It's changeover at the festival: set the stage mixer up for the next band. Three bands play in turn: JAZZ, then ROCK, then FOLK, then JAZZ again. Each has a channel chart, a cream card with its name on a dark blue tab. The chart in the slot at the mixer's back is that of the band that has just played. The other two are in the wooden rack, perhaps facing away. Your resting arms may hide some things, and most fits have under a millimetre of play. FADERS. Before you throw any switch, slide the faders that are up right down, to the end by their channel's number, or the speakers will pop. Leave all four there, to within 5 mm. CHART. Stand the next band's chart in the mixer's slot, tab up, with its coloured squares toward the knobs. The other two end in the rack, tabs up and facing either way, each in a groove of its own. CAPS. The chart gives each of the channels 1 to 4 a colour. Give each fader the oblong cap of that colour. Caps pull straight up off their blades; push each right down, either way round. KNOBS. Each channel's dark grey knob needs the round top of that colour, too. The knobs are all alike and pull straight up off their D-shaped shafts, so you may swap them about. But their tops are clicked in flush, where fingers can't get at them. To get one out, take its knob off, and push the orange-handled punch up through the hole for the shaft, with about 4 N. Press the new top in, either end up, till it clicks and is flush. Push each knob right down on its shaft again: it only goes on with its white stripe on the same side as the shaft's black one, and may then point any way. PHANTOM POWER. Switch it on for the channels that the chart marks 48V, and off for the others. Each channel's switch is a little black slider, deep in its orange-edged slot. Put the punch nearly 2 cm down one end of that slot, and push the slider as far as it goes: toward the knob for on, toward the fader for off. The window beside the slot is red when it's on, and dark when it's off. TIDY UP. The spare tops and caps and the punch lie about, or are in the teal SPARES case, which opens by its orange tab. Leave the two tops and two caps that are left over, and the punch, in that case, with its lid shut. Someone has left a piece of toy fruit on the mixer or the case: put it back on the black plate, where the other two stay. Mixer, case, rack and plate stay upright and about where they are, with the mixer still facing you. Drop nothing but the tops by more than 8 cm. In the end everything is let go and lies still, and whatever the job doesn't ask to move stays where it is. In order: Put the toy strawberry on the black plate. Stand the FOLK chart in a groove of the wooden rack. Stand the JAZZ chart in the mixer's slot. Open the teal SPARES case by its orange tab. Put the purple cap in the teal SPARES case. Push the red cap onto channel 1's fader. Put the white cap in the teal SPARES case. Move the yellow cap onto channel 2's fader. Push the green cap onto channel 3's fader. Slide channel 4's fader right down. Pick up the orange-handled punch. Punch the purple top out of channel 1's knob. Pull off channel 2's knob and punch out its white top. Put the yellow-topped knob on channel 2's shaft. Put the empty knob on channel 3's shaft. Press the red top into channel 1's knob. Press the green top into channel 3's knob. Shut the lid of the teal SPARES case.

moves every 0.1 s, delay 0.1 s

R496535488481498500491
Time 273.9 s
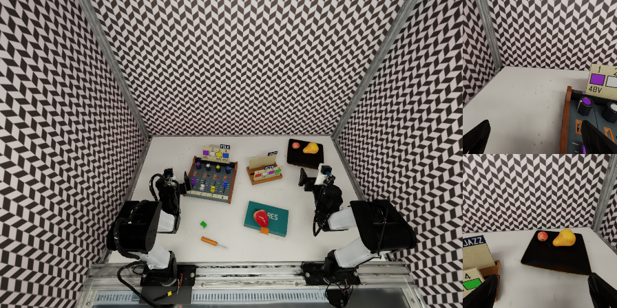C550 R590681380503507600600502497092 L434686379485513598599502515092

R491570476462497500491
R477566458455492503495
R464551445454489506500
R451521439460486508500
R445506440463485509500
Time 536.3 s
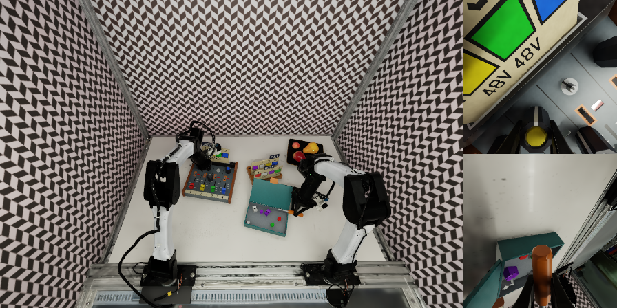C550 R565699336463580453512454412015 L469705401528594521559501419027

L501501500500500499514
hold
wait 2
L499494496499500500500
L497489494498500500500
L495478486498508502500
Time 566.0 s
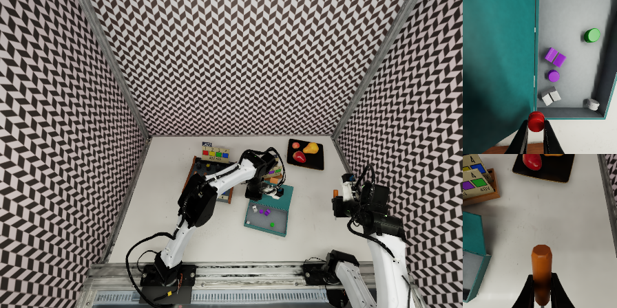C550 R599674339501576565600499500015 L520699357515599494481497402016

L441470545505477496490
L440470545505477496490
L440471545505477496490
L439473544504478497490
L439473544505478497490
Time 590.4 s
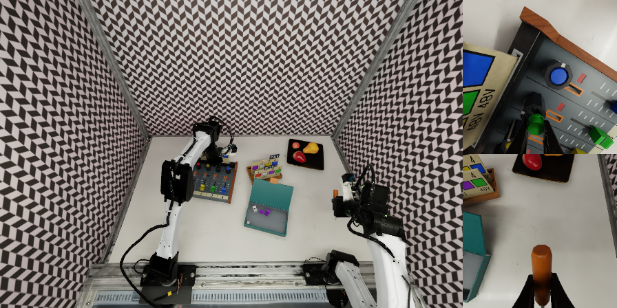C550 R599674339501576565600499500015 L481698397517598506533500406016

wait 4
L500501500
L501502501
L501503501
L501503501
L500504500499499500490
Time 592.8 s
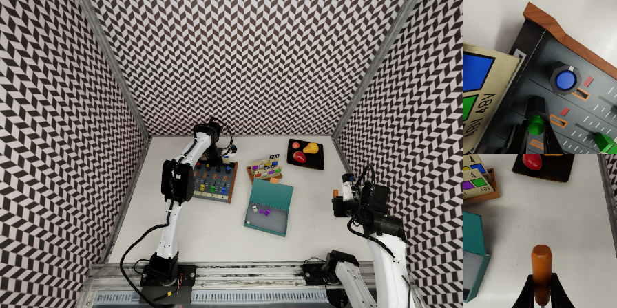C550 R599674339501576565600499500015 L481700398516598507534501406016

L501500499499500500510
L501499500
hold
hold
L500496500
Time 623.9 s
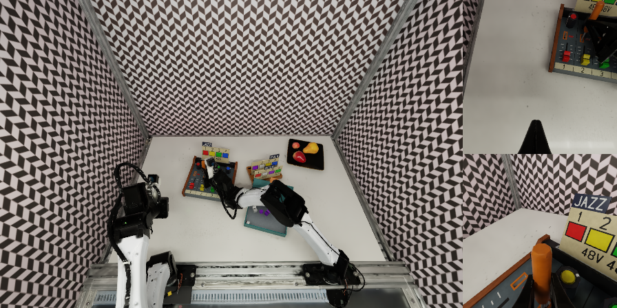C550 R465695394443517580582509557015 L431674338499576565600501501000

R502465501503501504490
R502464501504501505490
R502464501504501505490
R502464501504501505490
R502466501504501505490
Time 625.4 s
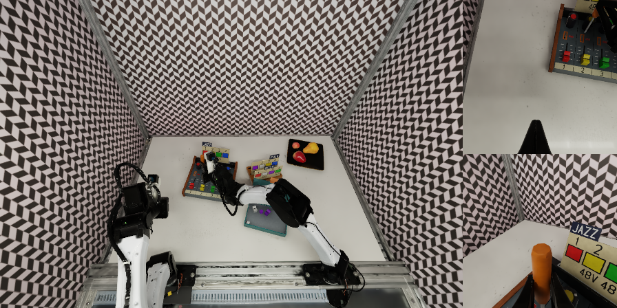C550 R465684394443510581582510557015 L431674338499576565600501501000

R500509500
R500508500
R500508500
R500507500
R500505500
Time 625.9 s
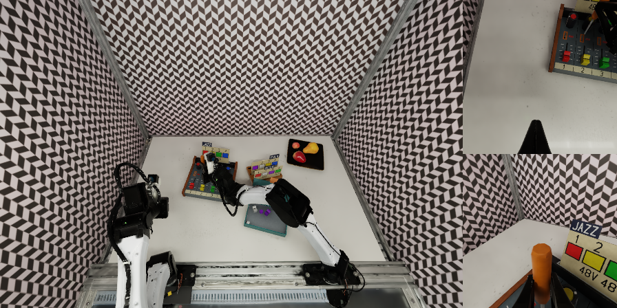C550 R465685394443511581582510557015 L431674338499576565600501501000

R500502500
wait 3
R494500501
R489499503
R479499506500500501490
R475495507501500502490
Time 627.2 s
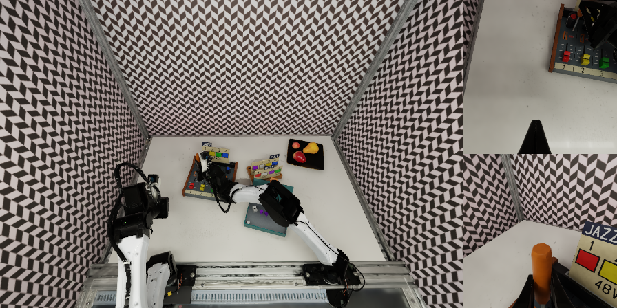C550 R457688399444510582582510556015 L431674338499576565600501501000

R485501497
R487498497
R489498496
R490500495
R491500495
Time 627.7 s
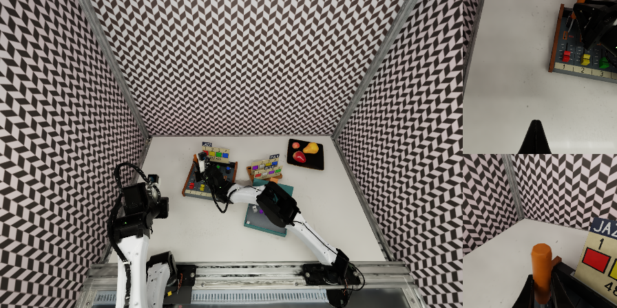C550 R455690399444511582583510555015 L431674338499576565600501501000

R491500494
R492500494
R492500494
R491500494
R491500494
R492500494
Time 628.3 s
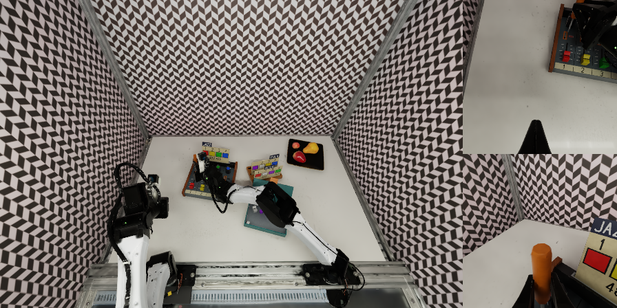C550 R455690399444510582583510555015 L431674338499576565600501501000

R495500496
R498500498
R500497502
R501494503
R501494503
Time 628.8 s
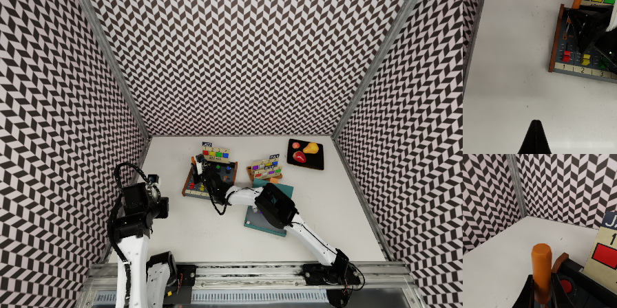C550 R453691397443512581582509556015 L431674338499576565600501501000

R502496502
R502496502
R502496502
R502496502
R501497501
R500496500
R500496500
R500497500
R500497500
R500497500
R500497500
R500497500
R500497500
R501496502499500500490
R503497504
R503497504
R503498503
R502499502
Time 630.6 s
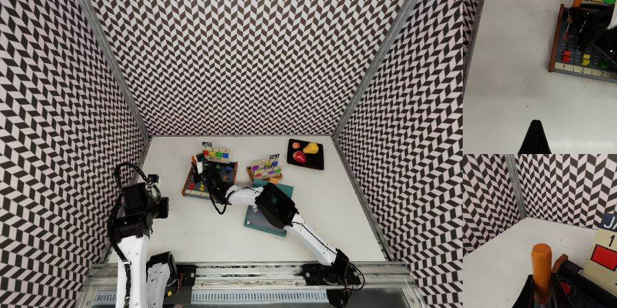C550 R453691398443512582582511556015 L431674338499576565600501501000

hold
R500501501
R500502501
R500503500
R500504501499500498490
R500505500
R500505501
R500505500
R500505501
R500505501
R500505500
R500504501
R500504500
R500503501
R501503500
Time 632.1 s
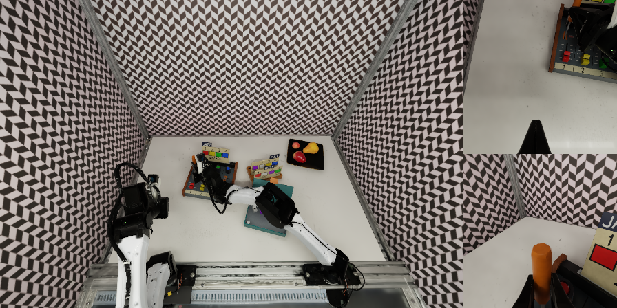C550 R453691398443512581582511556015 L431674338499576565600501501000

R501503500
R501503500
R501503500
R501503500
R501502500
R501502500
R501502500
R501502500
R501502500
R500502500
R501502500
R500502500
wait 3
R500502504
R500502507
R500503507
R500504507
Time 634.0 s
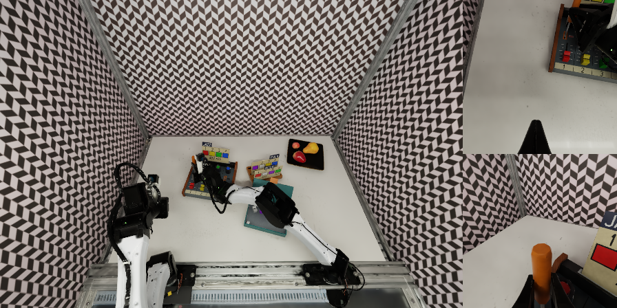C550 R453692399443513581582510556015 L431674338499576565600501501000

R500507505
R500509504
R501509504
R501508504
R501508504
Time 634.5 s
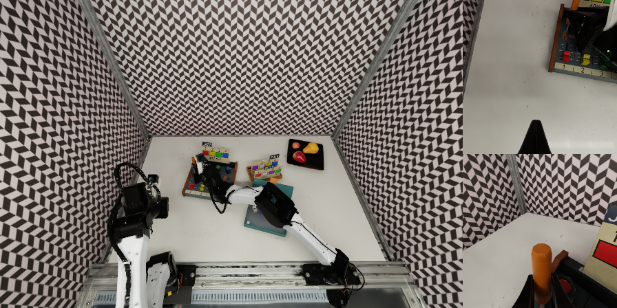C550 R453694399442514580581510557015 L431674338499576565600501501000

R501506503
R501504501
R501503501
R501503502
R501503502
R501503502
R501503502
R501503502
R501503502
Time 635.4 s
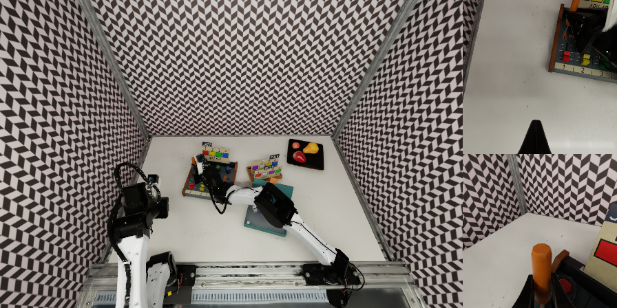C550 R452694399442514580581510558015 L431674338499576565600501501000

R501503502
R501502502
R501502502
R501502502
R499503498500500501490
R497503495
R496504490500499501490
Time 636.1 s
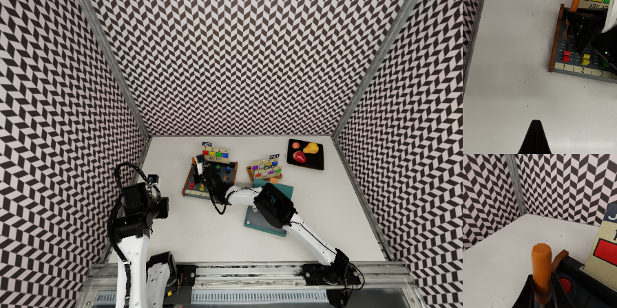C550 R453694399443513581582510556015 L431674338499576565600501501000

R494504486
R496505489
R494505487499497500490
R492504485498496500490
R492504485498496500490
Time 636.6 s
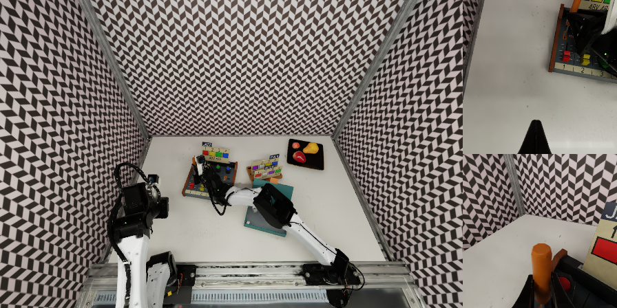C550 R453695398444512582583510555015 L431674338499576565600501501000

R491503485499496500490
R491503485499496500490
R493502487499497500490
R495502490
R497501492499498500490
R499500494500499500490
R500500494
R499500494
R499500494
R499500494
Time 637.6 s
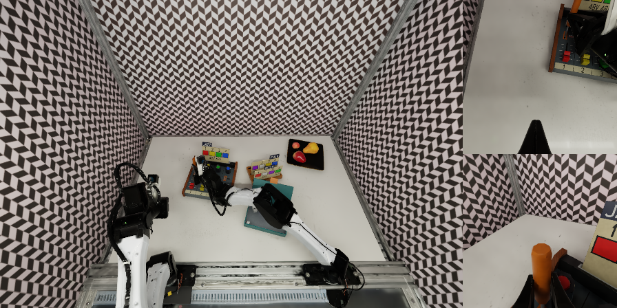C550 R453695398444512582583510555015 L431674338499576565600501501000

R499500494
R499500494
R499501495
R499501495
R499501495
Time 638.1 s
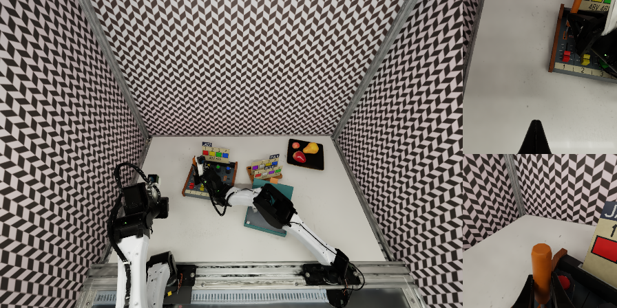C550 R453695398443511582582511556015 L431674338499576565600501501000

R499501495
R499501496
R499501496
R497502497
R495503498498497499490
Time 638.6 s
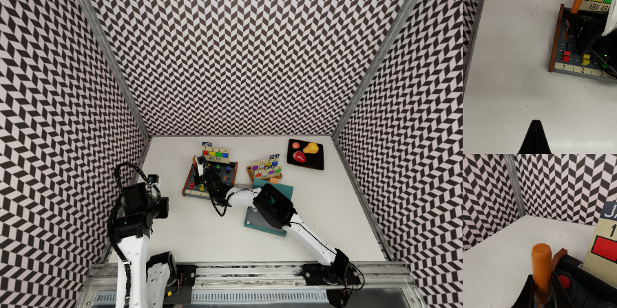C550 R453695398443511582582511556015 L431674338499576565600501501000

R492503492497496499490
R489504487497495499490
R489504486497495499490
R488504484497495499490
R487503483497494499490
R487504483497494499490
R487504483497494499490
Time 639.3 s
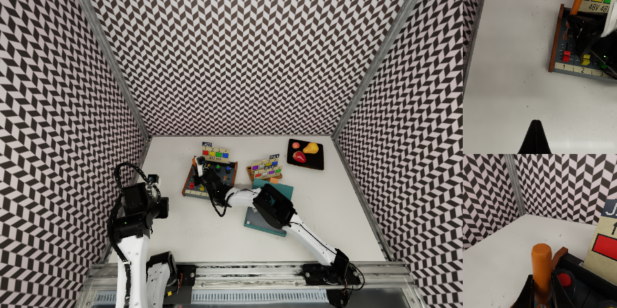C550 R453695397444511582583510555015 L431674338499576565600501501000

R487503484497494499490
R489503486497495499490
R491502488498496499490
R494502491498497499490
R495501493498498499490
R495501493498497499490
R495501493498497499490
R495501493498497499490
R495501492498497499490
R495501493498497499490
R495501492498497499490
R495501493498497499490
R495501493498498499490
R496501494
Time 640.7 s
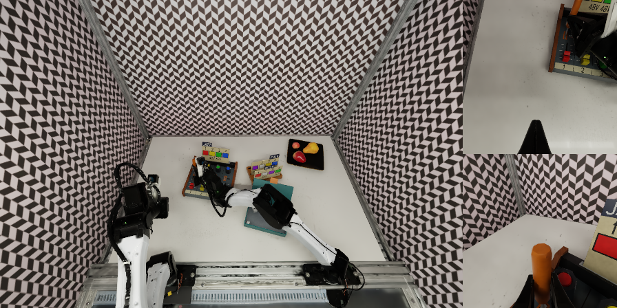C550 R453695397444511582583511556015 L431674338499576565600501501000

R496501495
R496501496
R497501497
R497501497
R498500498
R498500500
R500498503500500500490
R502495507
R503488509501501501490
R503481511502501502490
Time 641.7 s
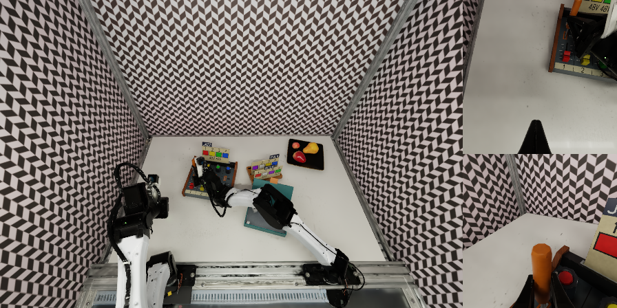C550 R453695397443513581582510556015 L431674338499576565600501501000

R504474512502501502490
R504467512502501502490
R505465512
R505463512502502501490
R506463512503503503490
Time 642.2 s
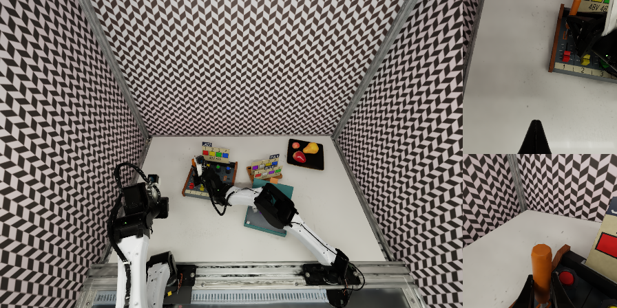C550 R452695397442517580582510557015 L431674338499576565600501501000

R506463512504503504490
R506463513505503505490
R506463513506503505490
R506463513506503505490
R506463513506503506490
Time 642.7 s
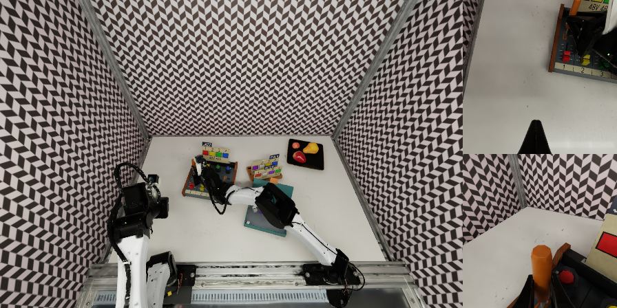C550 R452695397442520579582509557015 L431674338499576565600501501000

R506463513506503506490
R506463513506503506490
R506467513506503506490
R505470512506504506490
R505479511506504506490
R505488510506503506490
R504492509506503506490
R504497508506503506490
R503497508506503506490
R503497509506503505490
R503496509506503505490
R503494509506503505490
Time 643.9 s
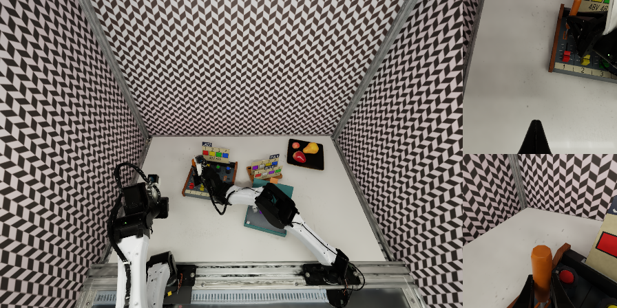C550 R453695396442518579581510557015 L431674338499576565600501501000

R503491509506503506490
R503488510507503507490
R503485510507503507490
R503482510507503508490
R504480511507503508490
R503477511508504508490
R503474511508504509490
R504471512509504509490
R504468512509504510490
R504465512509504510490
R504464513509504511490
R504462513510504511490
R504462513510504511490
R504462513509504511490
R504462513508504509490
R505463513507504508490
R505465513506503506490
R505465513505503504490
R505464513505503504490
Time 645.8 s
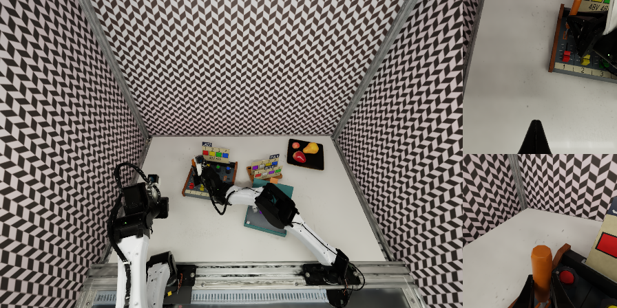C550 R453695396442519580582509557015 L431674338499576565600501501000

R505463513505503505490
R505463513506503505490
R506463513506503506490
R506463513506503506490
R506463513506503506490
R506463513506503506490
R506463513506503506490
R506466513506503506490
R505470512506503506490
R505479511506503506490
R505487510506503506490
R504492510506503506490
R504497509506503506490
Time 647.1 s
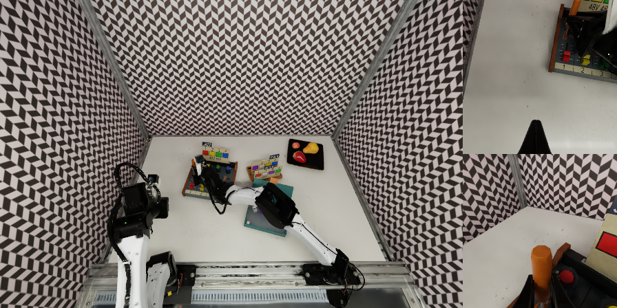C550 R453695397442520579582509557015 L431674338499576565600501501000

R504497509506503506490
R504497509506503506490
R504496509506503506490
R504494509506503506490
R504492510506503506490
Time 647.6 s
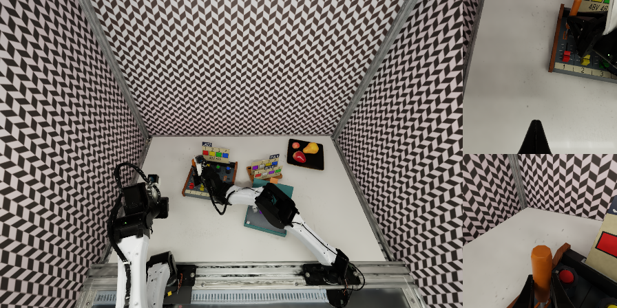C550 R453695396442519579581510557015 L431674338499576565600501501000

R503489510507503507490
R503486510507503507490
R503483511507503508490
R503481511508503508490
R503478511508504508490
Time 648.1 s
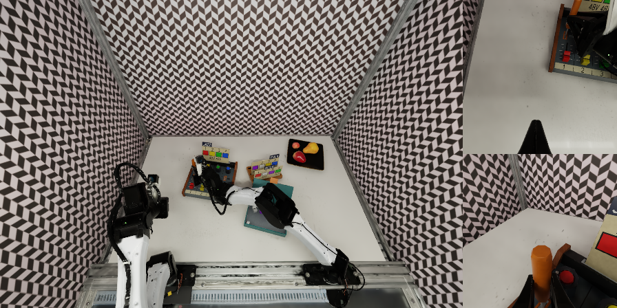C550 R453695396442518579581510557015 L431674338499576565600501501000

R503475512508504509490
R503473512508504509490
R504470512509504510490
R503467513509504510490
R504465513510504511490
R504462513510504511490
R504459514510504512490
R504456514511504512490
R504453514511504513490
R504451514511504514490
R504449515512504514490
R504448515512504514490
R504448515512504514490
R504448515512504514490
R504451514511504512490
R504453514510504511490
R504460513507503509490
R504465511506502507490
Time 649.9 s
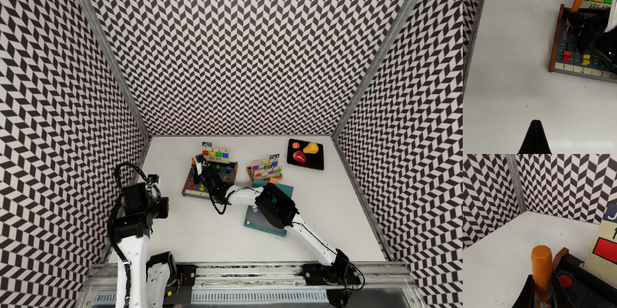C550 R453693397443516581582510556015 L431674338499576565600501501000

R504468511505502505490
R504470511504502504490
R505471511504502504490
R505469511505502505490
R505467511505502506490
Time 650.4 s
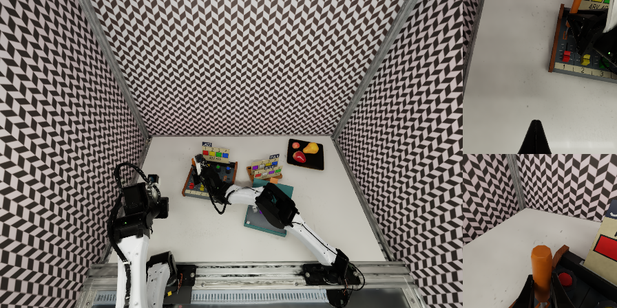C550 R453695397443520580582509556015 L431674338499576565600501501000

R505466511506502506490
R505466511506502506490
R505466512506502507490
R504467510506502507490
R503473508505502506490
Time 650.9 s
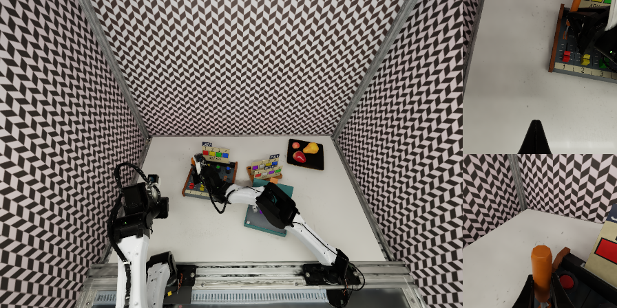C550 R453691397443518580582509557015 L431674338499576565600501501000

R502480506504501505490
R501489502502501503490
hold
R501506500
R501508500
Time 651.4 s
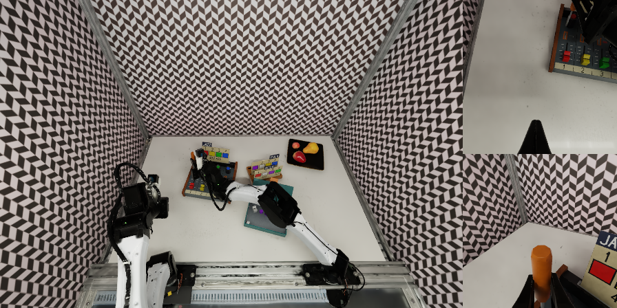C550 R453684399443511581582511556015 L431674338499576565600501501000

R501508500
R501508500
R501508500
R501508500
R500508500
R500508500
R500508500
R500506500
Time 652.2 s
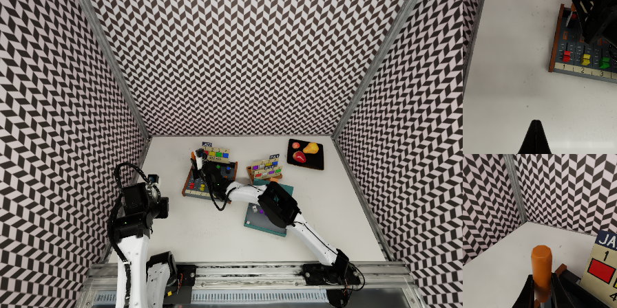C550 R453685399443512581582511556015 L431674338499576565600501501000

R500506500
R500505500
R500504500
R500504500
R499504500
R503506497498499496490
R507507494495498493490
R522509480488496484490
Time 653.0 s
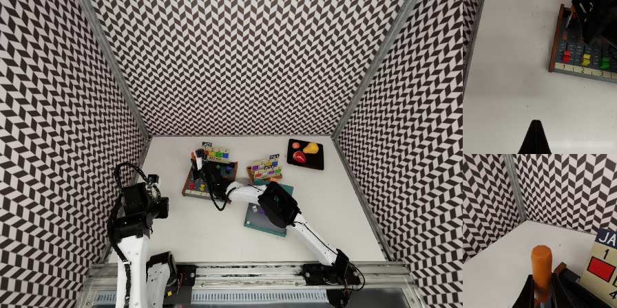C550 R453686399444514581583510556015 L431674338499576565600501501000

R537504468482494478490
R554495454477492473490
R563497446474490471490
R569503440473488470490
R571511436471487470490
